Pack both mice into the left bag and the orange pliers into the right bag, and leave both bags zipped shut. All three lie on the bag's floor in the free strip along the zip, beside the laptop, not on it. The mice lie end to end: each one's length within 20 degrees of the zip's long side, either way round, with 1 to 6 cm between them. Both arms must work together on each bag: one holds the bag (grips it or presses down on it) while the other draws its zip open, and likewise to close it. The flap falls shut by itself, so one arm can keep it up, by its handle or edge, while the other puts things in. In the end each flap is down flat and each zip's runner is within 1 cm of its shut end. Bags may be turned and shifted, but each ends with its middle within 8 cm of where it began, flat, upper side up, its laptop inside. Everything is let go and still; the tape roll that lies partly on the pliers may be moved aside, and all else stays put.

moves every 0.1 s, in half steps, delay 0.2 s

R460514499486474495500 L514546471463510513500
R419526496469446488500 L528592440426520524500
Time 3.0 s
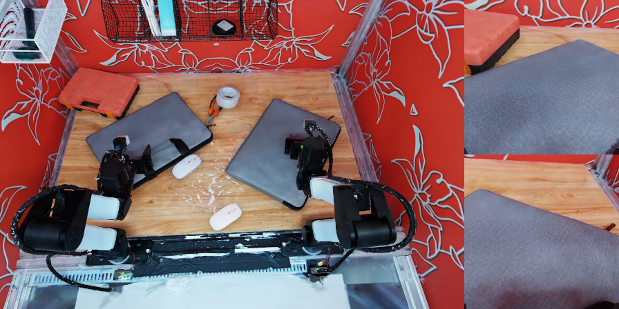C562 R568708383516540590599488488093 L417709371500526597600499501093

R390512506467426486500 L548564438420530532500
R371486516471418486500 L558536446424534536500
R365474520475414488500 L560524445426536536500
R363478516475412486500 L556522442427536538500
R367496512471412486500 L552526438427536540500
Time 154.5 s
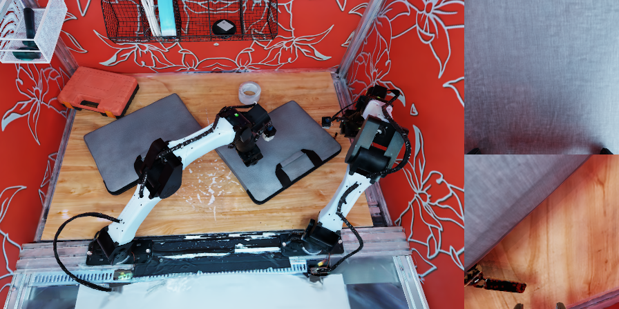C562 R609724398493595531508470595020 L517720369521597511548499412076

R478478425471500510500 L464504479489502519500
R485448431477502508500 L469484484491502517500
R489422437480502505500 L475468488493502513500
R487416431484502503500 L469450484495502510500
R482422425486502503500 L462430481498502506500
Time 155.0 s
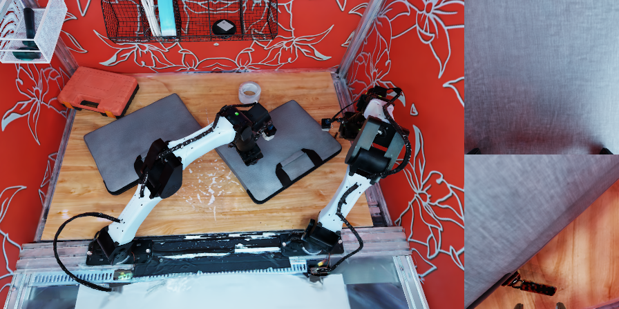C562 R607721394490596525508476597020 L517719369520597510548499412076

R474446418482500505500 L448412472
R472466420480500505500 L431392459500502502500
R473492428477500508500 L435382461
R477508434475502510500 L454378471507502491500
R480514443477502510500 L471402486507502489500
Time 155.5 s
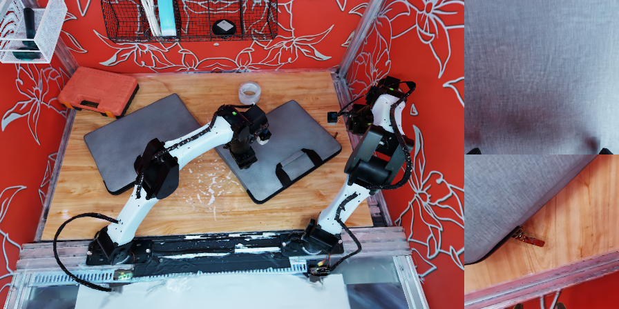C562 R607706390493595530508471595020 L509716363512599505548498412076

R482514445479502508500 L479428492506502494500
R482512447479502508500 L486444499506502494500
R482510449479502508500 L488448499506500494500
R485506455482502505500 L488448501506500494500
R487504463484502505500 L490444503505500492500
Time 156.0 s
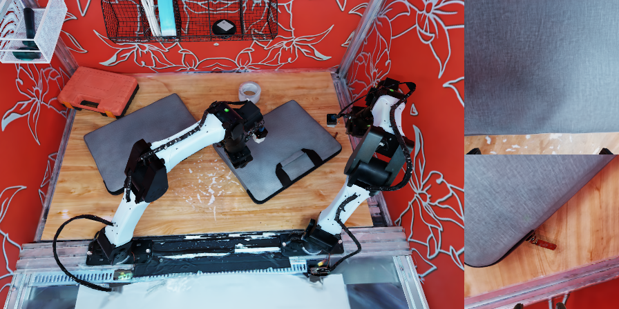C562 R606706387492596527508474596020 L506709361513599506547499412076

R490504471488500505500 L492444503505500492500
R493504482492500505500 L494454504506500494500
R497502492 L498472504
L502490504
hold
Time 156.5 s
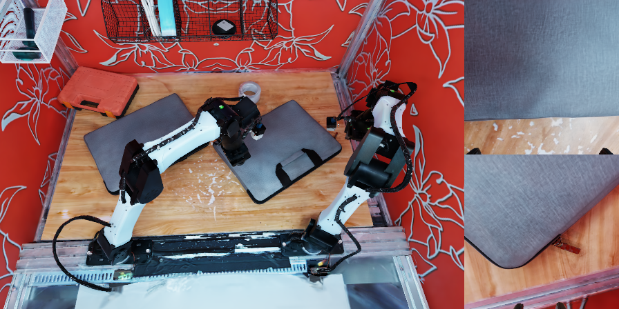C562 R605707382490597520509481598020 L505703361516598508547500412076

L502504502
R500500504 L502506502
R500500504 L502506502
R500500504 L502506500
R500500504 L502506500
R500500504 L502506500
R500500504 L502506500
R500500504 L500506500
R500500504 L500506500
R500500504 L500506500
R500500504 L500506500
L500506500
L500506500
L500506500
L500506500
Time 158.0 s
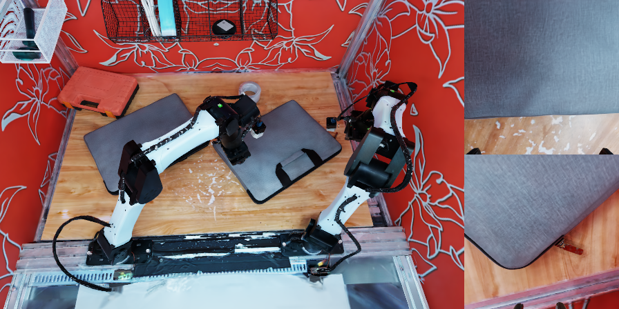C562 R604707382490597520509481598020 L505702361516598509547500412076

L500504500
hold
hold
hold
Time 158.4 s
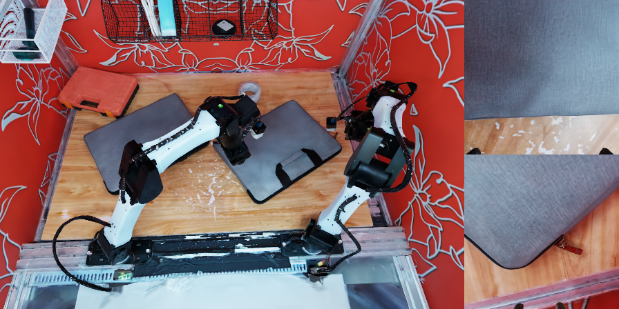C562 R604707382490597520509481598020 L505702361516598508547500412076

done
